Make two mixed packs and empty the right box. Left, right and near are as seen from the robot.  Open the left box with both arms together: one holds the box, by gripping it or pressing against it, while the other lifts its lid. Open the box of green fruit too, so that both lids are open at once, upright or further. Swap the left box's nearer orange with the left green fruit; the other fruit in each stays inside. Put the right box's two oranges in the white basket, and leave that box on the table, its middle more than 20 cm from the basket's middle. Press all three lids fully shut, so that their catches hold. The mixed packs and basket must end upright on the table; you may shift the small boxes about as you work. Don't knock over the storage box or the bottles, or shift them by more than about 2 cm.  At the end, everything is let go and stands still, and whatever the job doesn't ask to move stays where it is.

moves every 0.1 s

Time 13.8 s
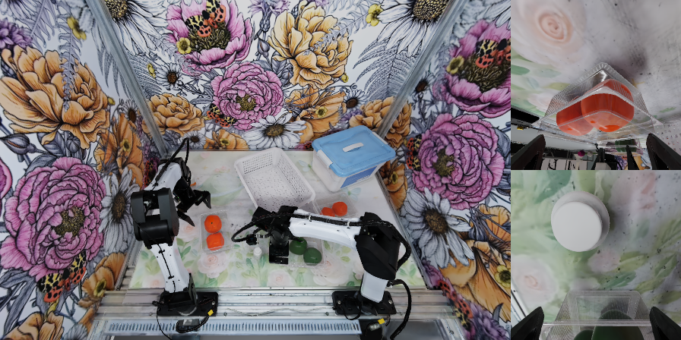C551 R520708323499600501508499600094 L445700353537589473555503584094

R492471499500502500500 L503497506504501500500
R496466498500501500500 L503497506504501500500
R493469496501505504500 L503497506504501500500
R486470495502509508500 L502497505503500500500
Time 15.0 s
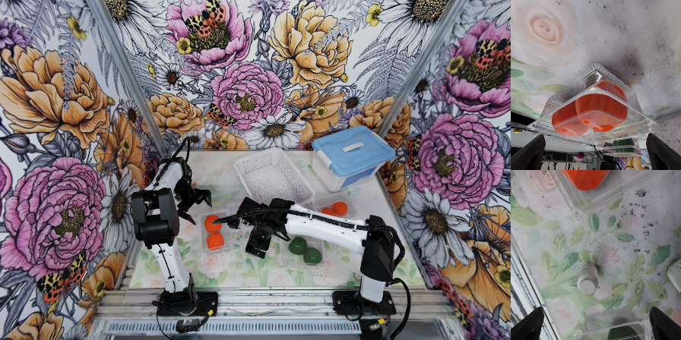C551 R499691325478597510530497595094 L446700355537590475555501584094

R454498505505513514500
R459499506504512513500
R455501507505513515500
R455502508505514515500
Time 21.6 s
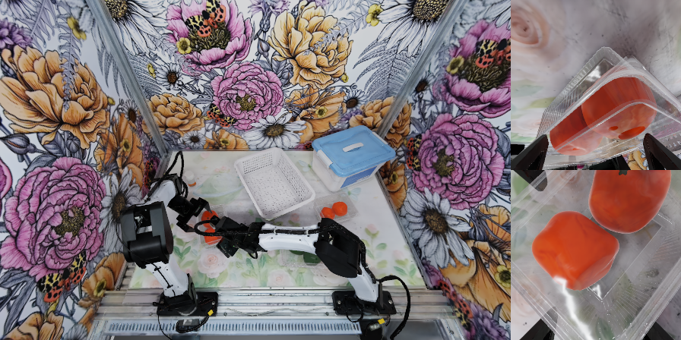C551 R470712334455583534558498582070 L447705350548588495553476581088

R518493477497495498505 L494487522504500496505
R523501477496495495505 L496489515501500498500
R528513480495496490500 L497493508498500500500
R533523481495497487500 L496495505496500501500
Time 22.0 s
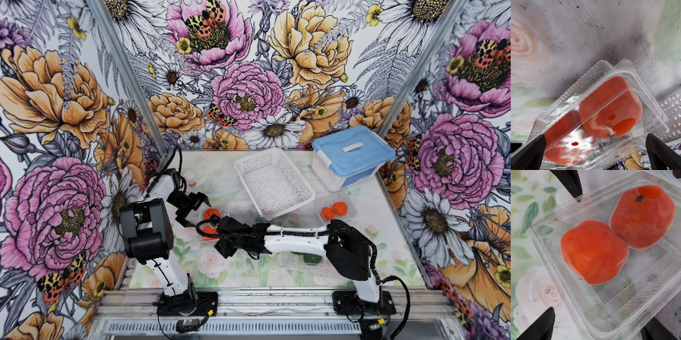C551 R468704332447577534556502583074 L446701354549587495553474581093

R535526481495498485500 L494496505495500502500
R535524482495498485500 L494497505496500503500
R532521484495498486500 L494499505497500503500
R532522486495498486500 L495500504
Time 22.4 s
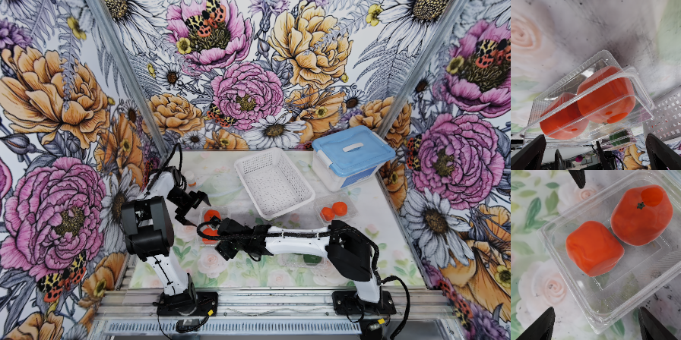C551 R469705330446578533555503583074 L446700354549587492553478582093

R532524486495498486500 L495501505
R532525486495498485500 L494502506
R532525486495498485500 L494502506
R529522488495498486500 L495502506
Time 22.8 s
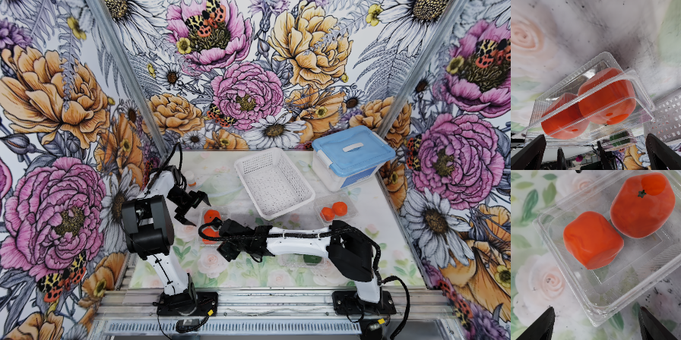C551 R472707329448580532555502583074 L446700355548587491554479582093

R525518490496498488500 L496501504
R520514492497499490500 L497500503
R515510494498499492500 L499500502
R510508496499499494500
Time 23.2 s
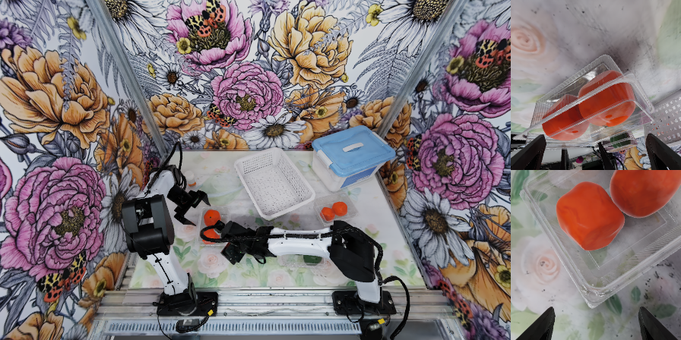C551 R476709327454584529555501584074 L445700355547588491554480582093

R507505498499500496500
R504503499
R502501500
hold
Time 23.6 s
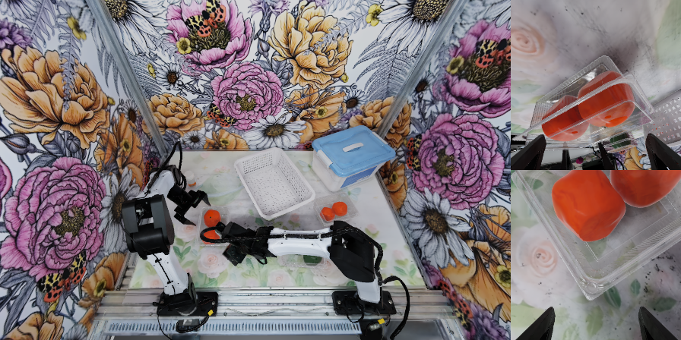C551 R477710326456585528554500584074 L445700355547588491554479582093

hold
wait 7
R493485504502503503509 L500497501499502503500
R488472506504505506509 L501494503497505506500
R485463508505507507505 L500492503496506507500
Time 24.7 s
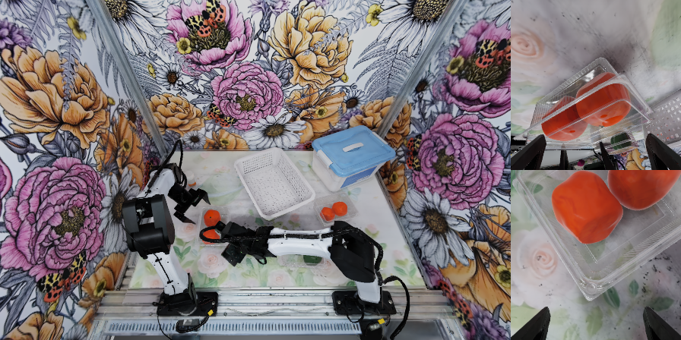C551 R477710327456585530555500583083 L445700357545589491555480581093

R482456510507509510511 L501493501494507509500
R483457511507510510511 L500495497492507510500
R487466510506510509506 L500496496492507510500
R490483510506511507500 L500498499491508511500
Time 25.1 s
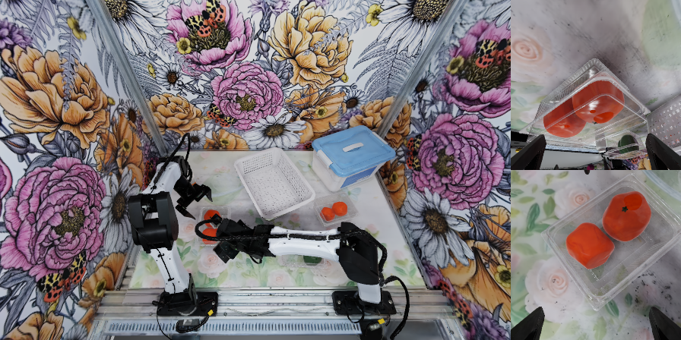C551 R472698329451578538561500579094 L446697360536592486563487577093

R493497510507512506500 L499500500490508512500
R494500508506510505500 L498501499491506510500
R495507507504507504500 L497504497493503507500
R497512507502505502500 L496504495494501504500
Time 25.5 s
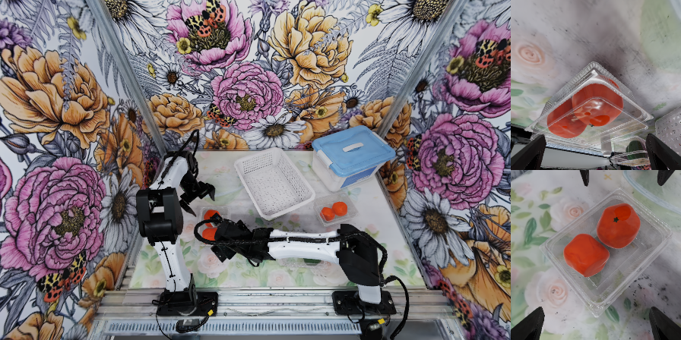C551 R471696330451574546567499574094 L447697362527594479569496572093

R497515506502503502500 L497504498496501503500
R497517505501503501500 L498505501497500502500
R497519505 L499505502497500501500
R496519505501502501500 L499505503
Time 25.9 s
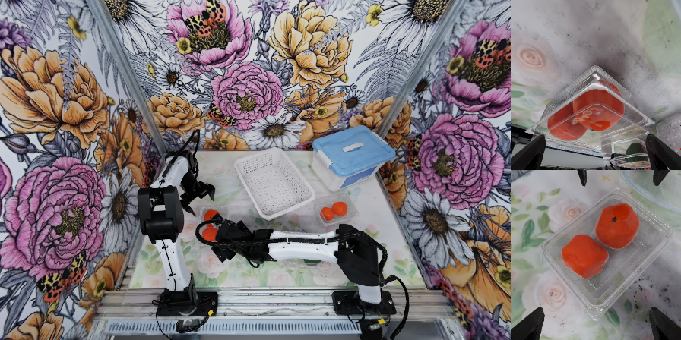C551 R471697330450573547568499574094 L446698362526594478569498572093

R497520505 L500504502
R498520504 L500503499
R497517504 L500501498
R497516504
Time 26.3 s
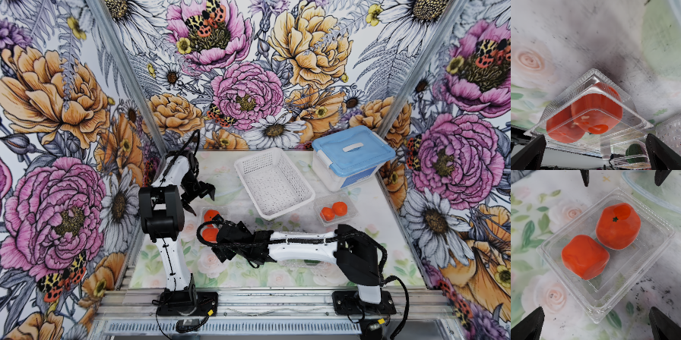C551 R470699330449571547568500573094 L446699363526594477569498573093

R498516504
R499514504
R500508502 L500501498
L500501498
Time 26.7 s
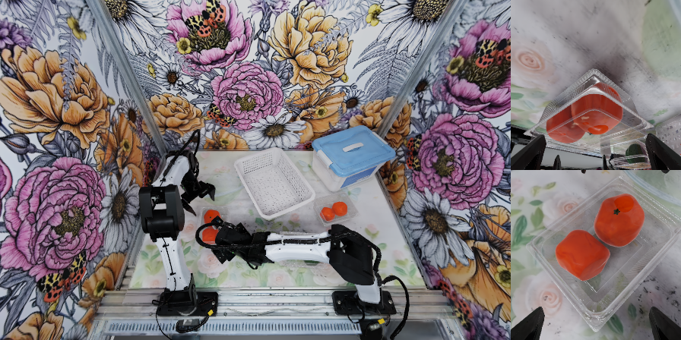C551 R470703331450572548568499573094 L446699363526594476569499573093

L500501498
hold
hold
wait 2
R500515500 L501508498
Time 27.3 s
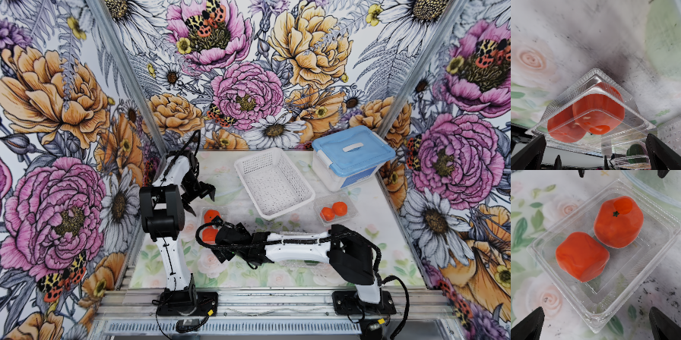C551 R470702331450572548569499573094 L446700363526593475569500572093

R500530501 L503516495499501500500
R500536501 L503519494
R498532502 L504515495
R494520503 L504510499503500501500
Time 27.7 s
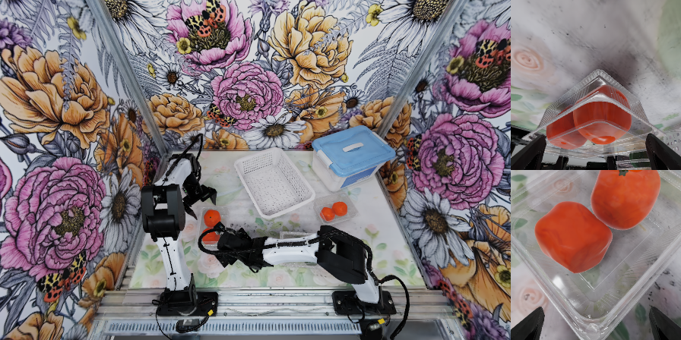C551 R471714331452574547569497573094 L447704361525593473570502572093

R486501507501500504500 L505507498504500501500
R482492510501500504500 L506505495503500501500
R484491513 L506503496503500500500
R486491516501501502500 L506502498503500500500
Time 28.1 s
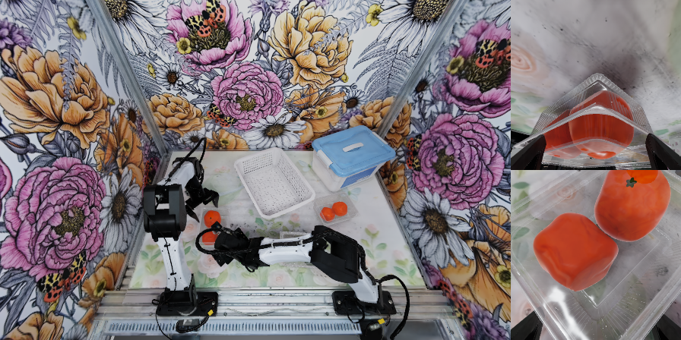C551 R467714332450572548569499572094 L449707359525593472570503571093

R495495516501502500489 L505501494501500500500
R499499516501503499489 L504500488498500500500
R501498513501502499480 L503499487497500499494
R499495513502502500486 L503499486496500499493
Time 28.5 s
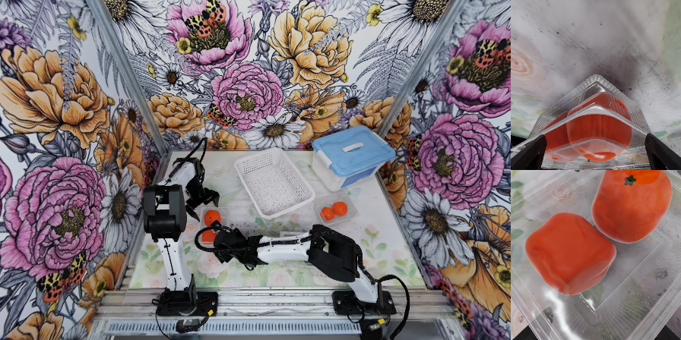C551 R467716333452574548569498572075 L449707360524594474570502571090

R498492513502502501492 L504499486496500499495
R496490514503502502500 L504500485495500499500
R496490514503502503500 L504500485495500499500
R496490514503502503500 L504500485495500499500
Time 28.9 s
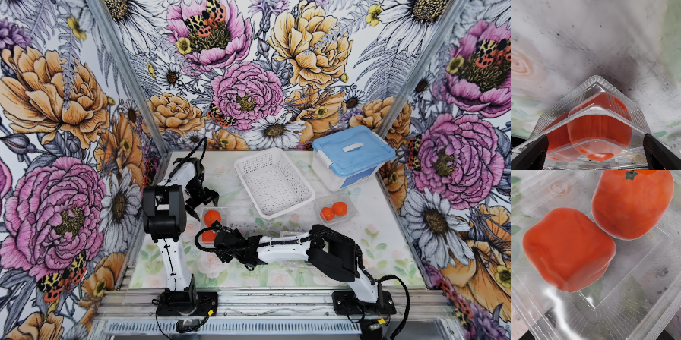C551 R468716333453574548569498572071 L449707360523594475570502571088

R496490513503502503500 L504500485496500498500
R495489513502502503500 L504499486497500496500
R495489513502502503494 L504499486499500493500
R495490512503502504494 L504498485501500490500
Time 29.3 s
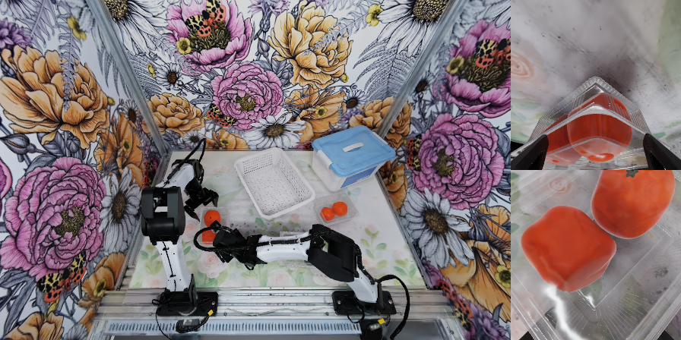C551 R468717333454575547569497573069 L448707360524595480569498572088

R495490512503503505494 L505497485504500486500
R495489512503503505500 L508496485506501483500
R496491512503503505500 L510496485506503481500
R498492512502504504500 L513496485506504480500
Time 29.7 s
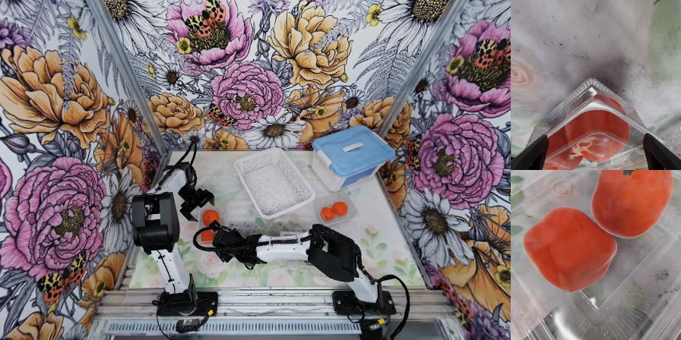C551 R467716333453575547568497573066 L446706360532594492566483574088

R498492511502504504500 L514498485504505482500
R498492511502504504500 L515499485503506484500
R498492512502504504500 L515500485500507486500
R498492512502504504500 L516501485498508488500
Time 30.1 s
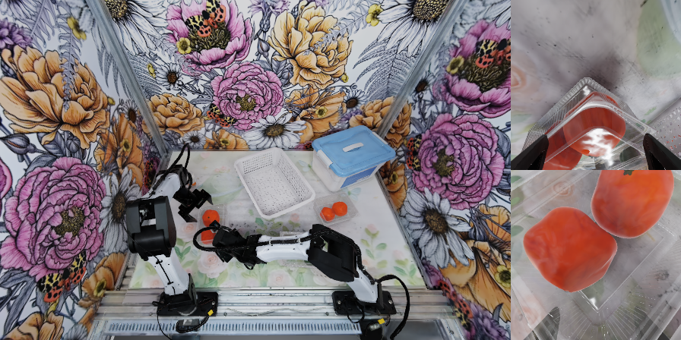C551 R467716333453575547568497573066 L446705360539592500563474573088

R498492512502504504500 L516502485497508490500
R498492512502504504500 L516502485497508491500
R498492505502502504500 L512499494500508491500
R498492500501501504500 L509496501502508491500
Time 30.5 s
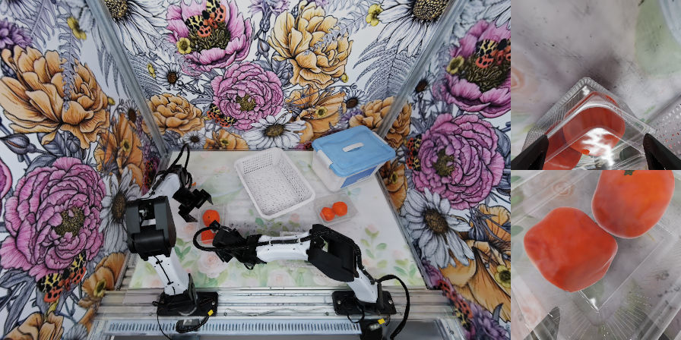C551 R467716333453575547568497573066 L446705361540592500563472572088

R498492499501501504500 L508496502502508492500
R501487497501501505500 L506494503501507492504
R502484494501501506500 L503493503500505493500
R504481492501501506500 L501492503499504493500
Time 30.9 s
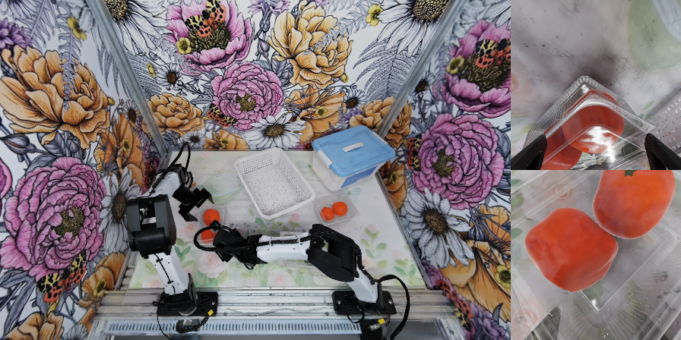C551 R467716334452574548568497573065 L447704361543590498565470570091

R507482490501500505505 L499491505499503496500
R508482488500500504505 L497490507498503499500
R509485486 L495490509498502502500
R510490484499500500500 L494490511499502504500
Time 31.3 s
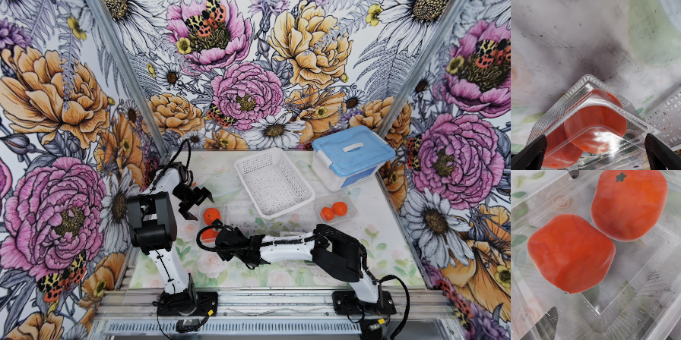C551 R468712334450571550569498572070 L447702361545589493566473571091

R512495482 L492491512499501505500
R511498481497499498500 L493493512500501505500
R511498480497498498500 L493496511501501504500
R508498480497497498500 L493498511503500503500
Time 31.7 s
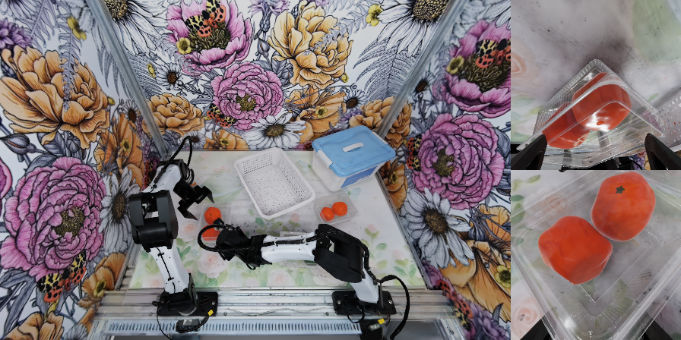C551 R469712335451570552571498570070 L447701360542590487567479571091

R508499479496497498500 L493499514505500502500
R507500479496496498500 L493499516506500502500
R507501479496496498500 L493499517507500502500
R506501481496496498500 L494499516506500502500
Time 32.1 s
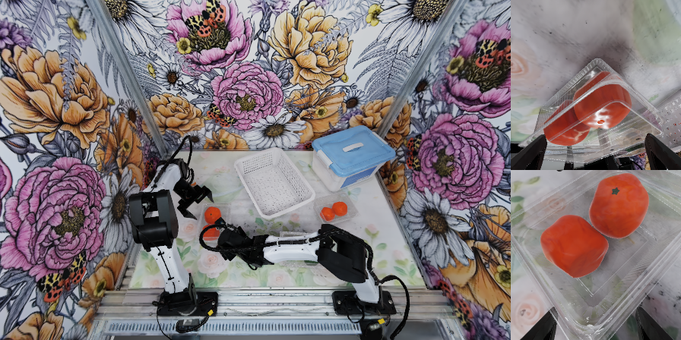C551 R470711334451570552571498570070 L447700361541590487568479571091

R503503484497497498500 L496499513505500501500
R502506487497497497500 L497500509504500501500
R502507493498498497500 L499501504
R503505498
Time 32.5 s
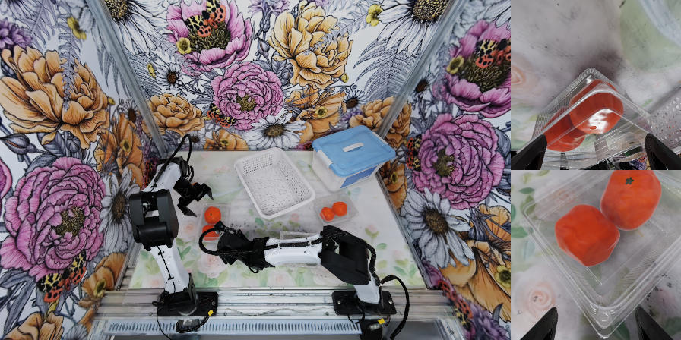C551 R471711330450572548569499572070 L446700364540591492568477569091

R502503501
R501502501
L500500498
L500500497
L500500498
L500500497
L500500498
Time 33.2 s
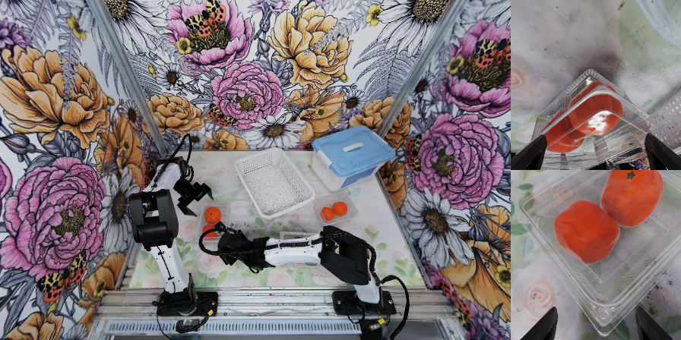C551 R471711330451573548569499572070 L446700364540591492568476569091

hold
hold
hold
R498492489502498497500 L506490497501505506500
R497484477503496493500 L511481495502509513500
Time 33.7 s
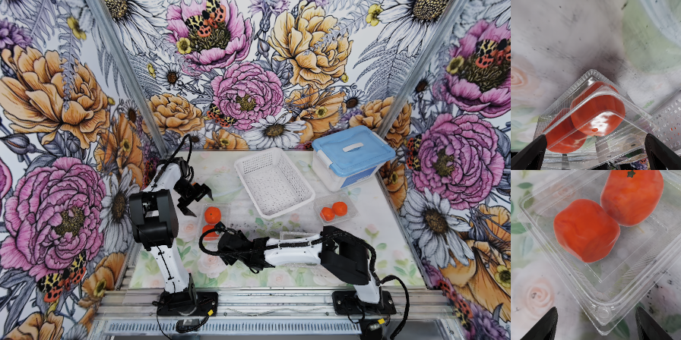C551 R471711329452573548569498573070 L446701363537592490570479568091

R498486469505493494495 L517476492503513518500
R498486467506491497495 L519472492504514521500
R498497476507489499493 L516474493505513522500
R496509485507488499500 L512478493504512523500
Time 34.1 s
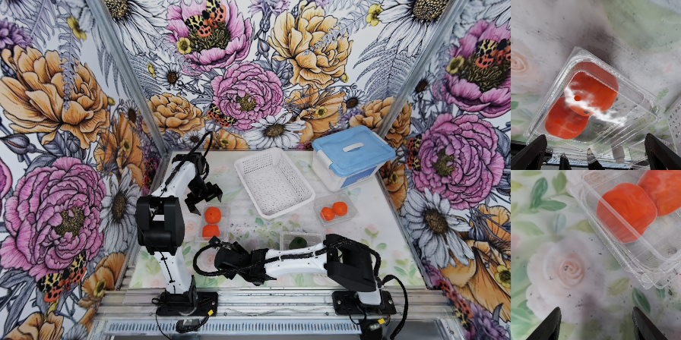C551 R471711317450574545559492580062 L454695360518598488583491554091

R487511494507487500500 L510482493504512524500
R479510499507485502500 L510482493505512524500
R471509503507483504500 L509483492507512524495
R468510506506482505500 L509484492507513524495
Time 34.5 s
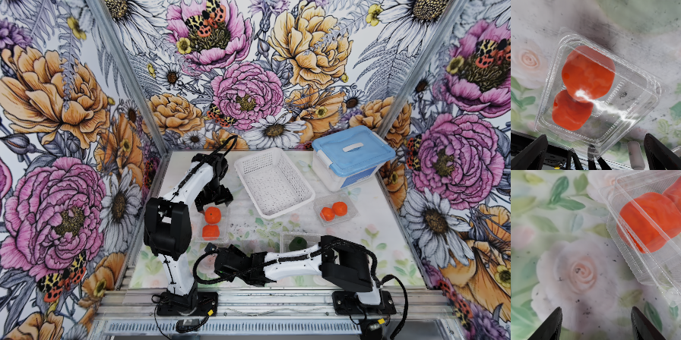C551 R466713316444571542548487587061 L460692357494599490591509540088

R477504506505487505500 L508488493508513524495
R484495505503492505500 L507493492507513525500
R488491502502495505500 L507496493507513525500
R491493501501497504500 L506497493507513526500
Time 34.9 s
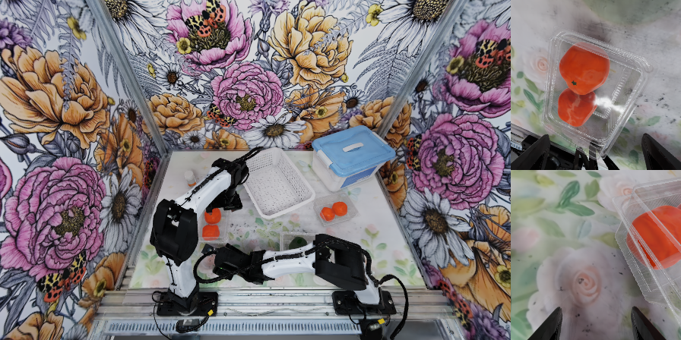C551 R463714317439569539541485590061 L466691353472596499593527524085

R493495501501498503500 L506497494508513525500
R494495502 L506498494509513525500
R494496502 L505501495509513526495
R495496502 L506502496509514526495
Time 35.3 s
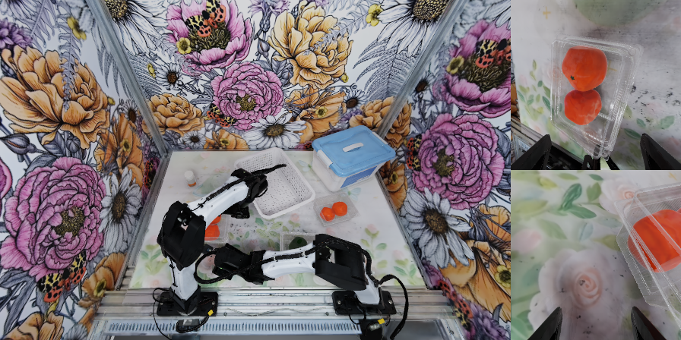C551 R463714317438568539540485590061 L471691350453588512588545512082

R495496502 L506504497508514526500
R496497502 L506505497508515526500
R497498502 L505505498509515526500
R498499502 L505505499509515527500
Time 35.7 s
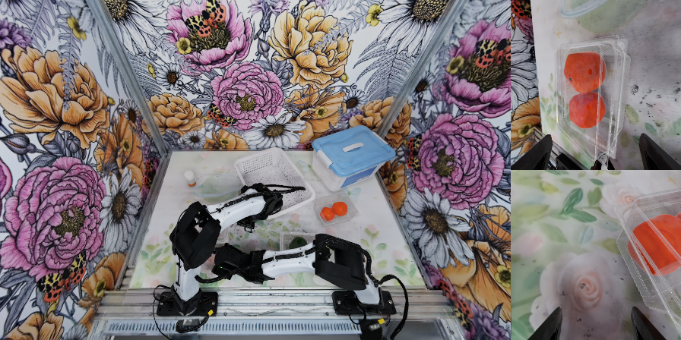C551 R462713317437568539540485591061 L475694347439574527577563501081

R498499501 L505506502510515527500
L506506504510515527500
L504506508510515525500
L504503510510513523500
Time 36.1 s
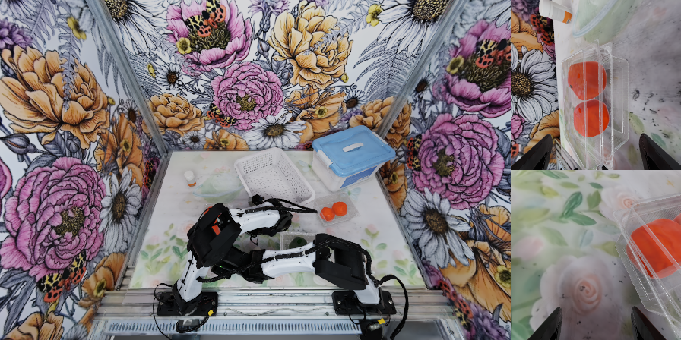C551 R462712318437567539540486591061 L478699347429557541561579495081

R501502500 L502501511509511520500
R501502500 L498498509508508514500
R501502500 L495494507506506509500
R501502500 L492493505505504505500
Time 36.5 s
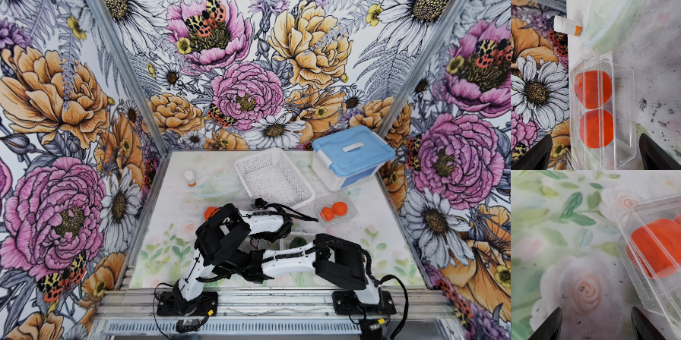C551 R462712318437567539540486591061 L477700349425546548550586495081

R501502500 L493493505504503502500
R501502500 L493491505504502501500
R501502500 L496490506504502500500
R501502500 L498490506504502500500
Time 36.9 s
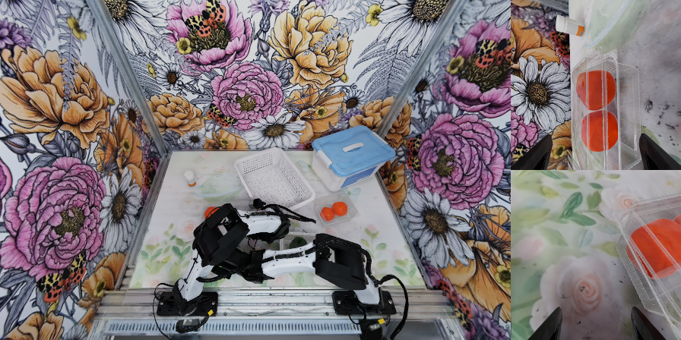C551 R462712318437567539540486591061 L475700349425545549550587496081

R501502500 L499491505503502501500
R501502500 L499492504503502501500
L499492504503502501500
L499492504503502501500
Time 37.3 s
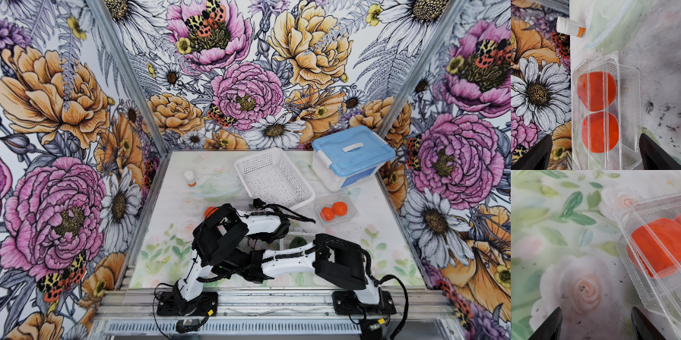C551 R462713318437567539540486591061 L475700349426545550550587497081

L500492503502502501500
L500495502
L500497501
hold
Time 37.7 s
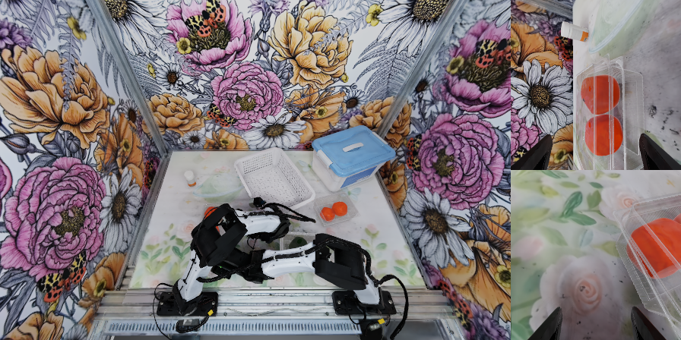C551 R462713318437567539540486591061 L475698350426543552549587498081

hold
hold
R500501507 L489500498
R500501515 L479501497
R500501516 L474501504
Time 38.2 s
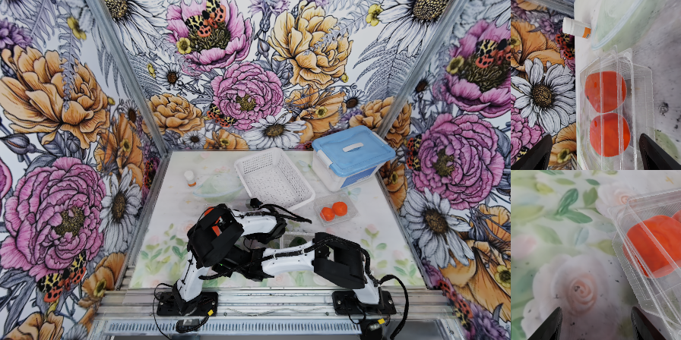C551 R463714320438568539541486590061 L470698349425543551548588496081

R498498512 L477501513
R495495504 L488494516502501498500
R494493499 L497488513502502498500
R495494499 L499476509502502498500
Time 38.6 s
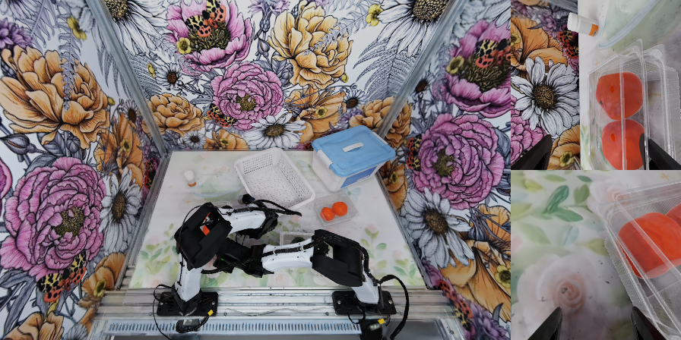C551 R463715323438568539541485590061 L464695352425543550549587497081

R495494500 L495468507
R495494500 L488464505501501500500
R495494500 L482466502499501502500
R496495501 L489486502498501503500
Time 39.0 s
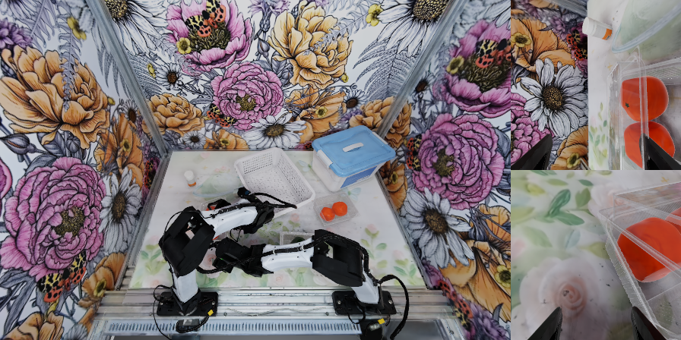C551 R462713323437568539540486590061 L460685353426544551550586499081

R498498501 L497505503497501503500
L500523503497502503500
L499533503498501502500
L492517504
